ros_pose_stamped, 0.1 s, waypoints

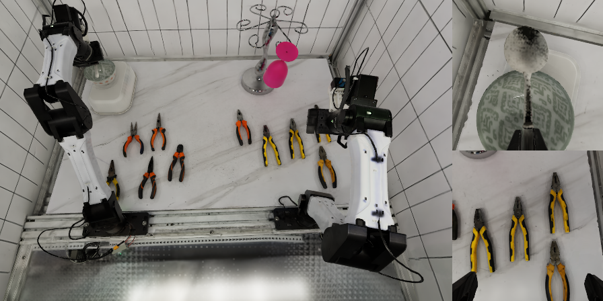R 230 -346 226, 55 -5 -83, -9 -100 0, 93. L 558 416 180, 52 13 -85, 25 -97 0, 8. Camera -183 -34 845, 47 -2 -88, -4 -100 1
right_pose: {position: {x: 0.2295, y: -0.3463, z: 0.2261}, orientation: {x: 0.956, y: -0.045, z: 0.290, w: 0.015}}
right_gripper: {position: 0.0931}
left_pose: {position: {x: 0.5578, y: 0.4162, z: 0.1801}, orientation: {x: -0.953, y: -0.121, z: -0.276, w: 0.033}}
left_gripper: {position: 0.0081}

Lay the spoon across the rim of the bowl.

right_pose: {position: {x: 0.2296, y: -0.3463, z: 0.2259}, orientation: {x: 0.955, y: -0.044, z: 0.291, w: 0.015}}
right_gripper: {position: 0.0932}
left_pose: {position: {x: 0.5551, y: 0.4149, z: 0.1784}, orientation: {x: -0.954, y: -0.127, z: -0.270, w: 0.035}}
left_gripper: {position: 0.0000}
